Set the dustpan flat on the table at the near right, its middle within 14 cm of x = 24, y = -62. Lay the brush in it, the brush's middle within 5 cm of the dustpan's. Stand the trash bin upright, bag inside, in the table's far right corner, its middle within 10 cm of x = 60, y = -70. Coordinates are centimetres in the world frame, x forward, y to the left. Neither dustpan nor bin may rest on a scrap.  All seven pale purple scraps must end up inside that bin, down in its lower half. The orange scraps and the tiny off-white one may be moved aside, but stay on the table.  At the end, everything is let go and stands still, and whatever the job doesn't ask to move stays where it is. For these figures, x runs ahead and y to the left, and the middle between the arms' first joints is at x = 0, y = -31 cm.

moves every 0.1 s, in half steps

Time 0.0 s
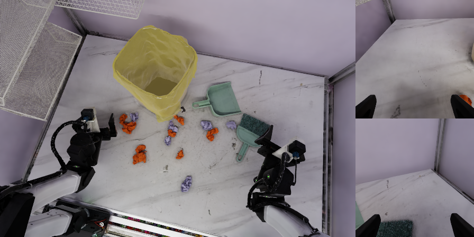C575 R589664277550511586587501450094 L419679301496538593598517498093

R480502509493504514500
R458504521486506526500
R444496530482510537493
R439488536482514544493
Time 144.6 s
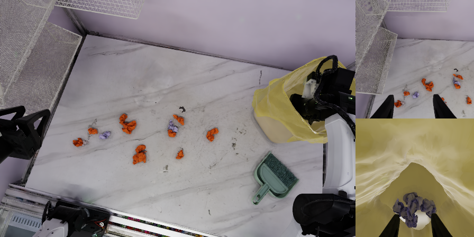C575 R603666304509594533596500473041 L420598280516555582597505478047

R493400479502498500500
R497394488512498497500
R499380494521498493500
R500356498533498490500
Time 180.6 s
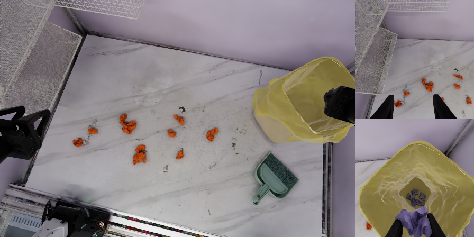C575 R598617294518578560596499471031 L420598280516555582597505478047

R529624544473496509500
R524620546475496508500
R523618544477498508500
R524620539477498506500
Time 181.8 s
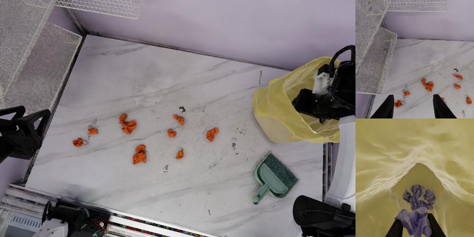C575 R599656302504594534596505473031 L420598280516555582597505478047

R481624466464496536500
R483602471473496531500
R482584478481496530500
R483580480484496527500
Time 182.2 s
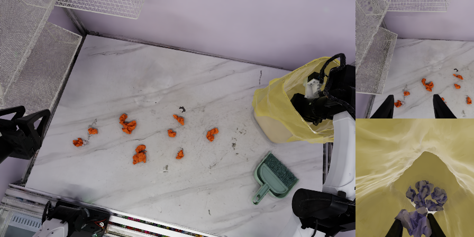C575 R597664301493596529595515473031 L420598280516555582597505478047

R488582478483496523500
R490584478482496521500
R493574481486496518500
R493576481486496518500
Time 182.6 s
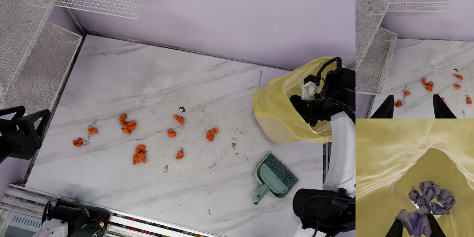C575 R596668301487595528594520474031 L420598280516555582597505478047

R493576479485498516500
R493570479485498516500
R493568479485498516500
R495558481487498515500
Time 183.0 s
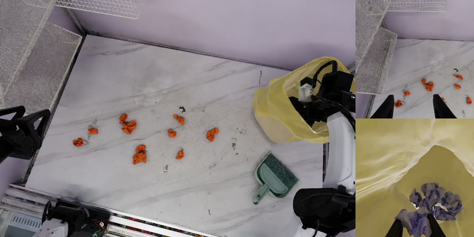C575 R595672301484595528594524474031 L420598280516555582597505478047

R497558478487498514500
R498556476484498512500
R498552476484498512522
R498550476484498510522
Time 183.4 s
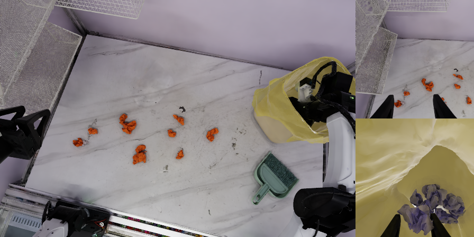C575 R595673301483594529593525474045 L420598280516555582597505478047

R500550475484498510513
R500548475484498510500
R497542478485498508500
R494524485491498504500
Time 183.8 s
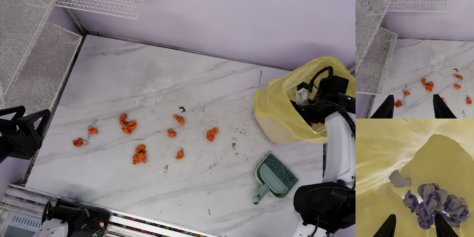C575 R596679299479595523592527473051 L420598280516555582597505478047

R494506493
R495498497
R496496499
R496496501
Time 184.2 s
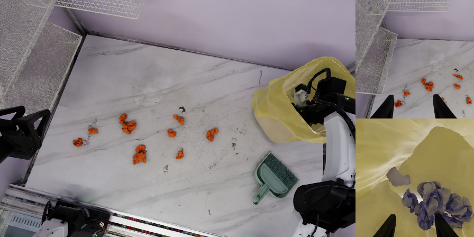C575 R595680298478595521592527473051 L420598280516555582597505478047

R499492502
R499492502
R500492502
R500492502
R500492502
R500492502
R500492502
R502492501
R500492502
R511462501501502487500
R519428501501502477500
R532400506506504466500
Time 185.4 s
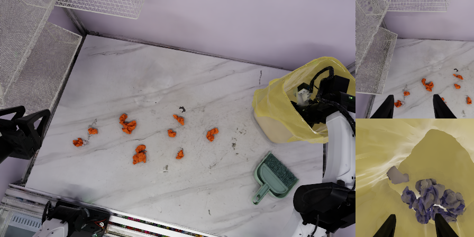C575 R597675298483596522593523473051 L420598280516555582597505478047

R535388510512504458500
R532396506514506455500
R533392508519506454500
R532372521529508460500
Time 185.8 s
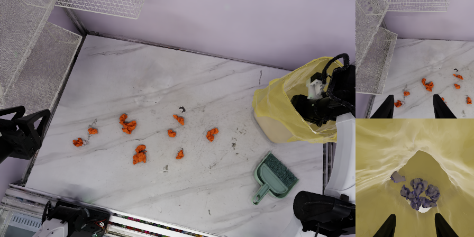C575 R600659299501596529596507474051 L420598280516555582597505478047

R530358532539508468500
R522352521541506475500
R512348507542506479500
R501346481537506483500
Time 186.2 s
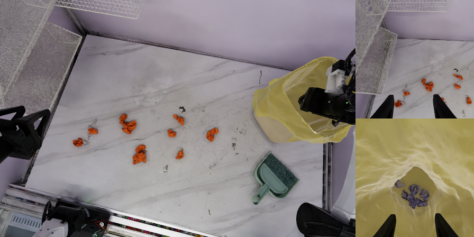C575 R601639300511589544597501474051 L420598280516555582597505478047

R495348462533504484500
R489362449528504487500
R488378443524504490500
R484390436518504491540
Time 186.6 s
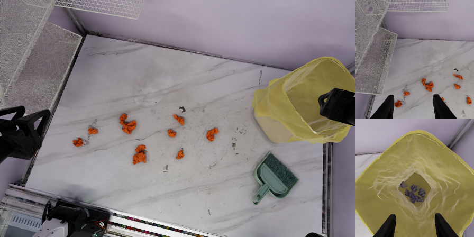C575 R598616290516580558597500474061 L420598280516555582597505478047

R483394430515504492540
R490430453509504494522
R501456477507506494500
R507482494503504497500
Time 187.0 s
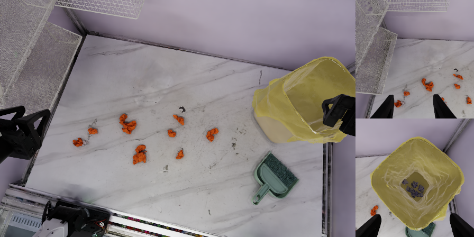C575 R595606282517578560597500474092 L420598280516555582597505478047

R510494506501504498500
R511490510503504497500
R510492514505504497500
R512502516503504497500
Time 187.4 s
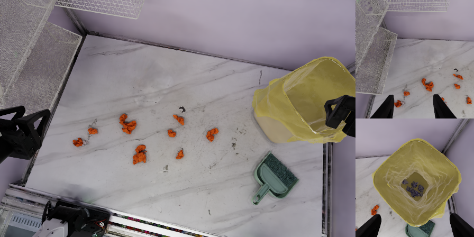C575 R595604281518577562596499474092 L420598280516555582597505478047

R510510514
R508510515
R505510511
R504508507
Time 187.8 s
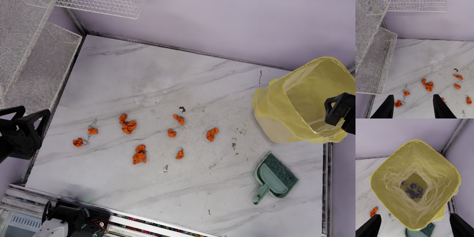C575 R596605283519577561596499472092 L420598280516555582597505478047

R501502504
hold
R500496498
R500496498
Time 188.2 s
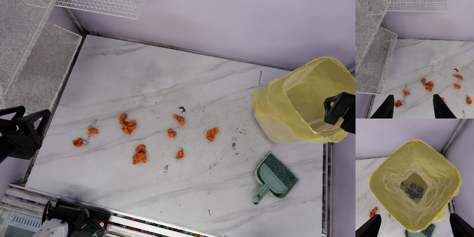C575 R596605283519577561596499472092 L420598280516555582597505478047

R500496498
R500496498
R499498496
R499496496
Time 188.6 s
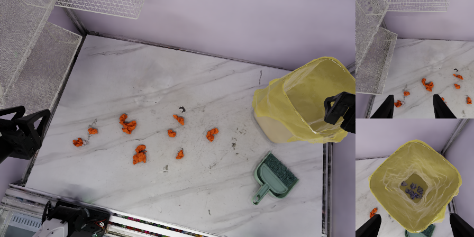C575 R596605283519577561596499472092 L420598280516555582597505478047

R500498498
R499498496
R500498498
R500498498
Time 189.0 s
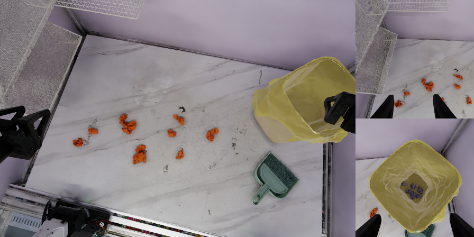C575 R596605283519577561596499472092 L420598280516555582597505478047

R500498498
R498498499
R500498498
R500498498
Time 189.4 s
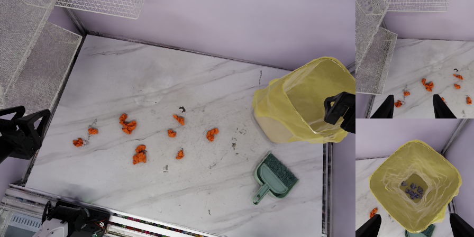C575 R596605283519577561596499472092 L420598280516555582597505478047

done
